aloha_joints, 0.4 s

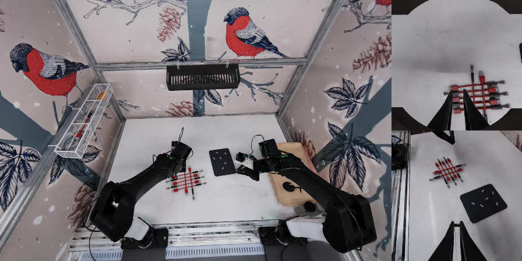R joints 14 76 50 -39 -37 -53, 254 -135 143, 17 68 -71, 97 -25 -2, 12. L joints -32 85 56 -38 -20 -30, 311 181 111, 49 12 -87, 7 -99 -10, 19. Camera -101 73 891, 64 0 -77, -2 -100 -1
[-0.551, 1.490, 0.973, -0.661, -0.355, -0.526, 0.20, 0.241, 1.327, 0.864, -0.679, -0.653, -0.917, 0.13]

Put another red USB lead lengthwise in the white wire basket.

[-0.598, 1.543, 0.931, -0.558, -0.325, -0.627, 0.21, 0.241, 1.327, 0.864, -0.679, -0.653, -0.914, 0.00]
